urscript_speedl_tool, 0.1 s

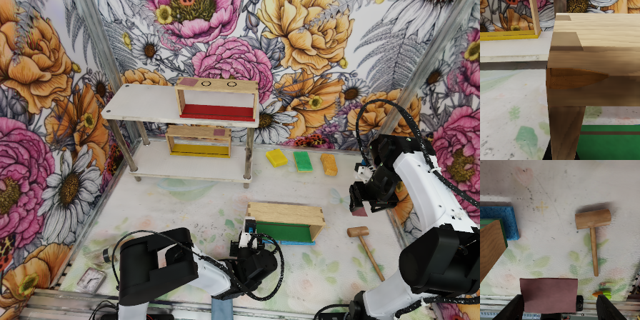R 391 593 383, 1 100 -1, 100 -1 -2, 62. L 46 705 374, 1 20 98, 100 6 -2, 7. Camera 790, 3 72 69, 100 -4 0

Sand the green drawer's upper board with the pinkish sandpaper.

speedl(in_tool([0.001, 0.015, -0.001, 0.00, 0.00, 0.00]), a=5) # right
rq_move(87) # right
speedl(in_tool([0.119, -0.173, 0.094, -0.28, 0.10, -0.12]), a=5) # left
rq_move(255) # left
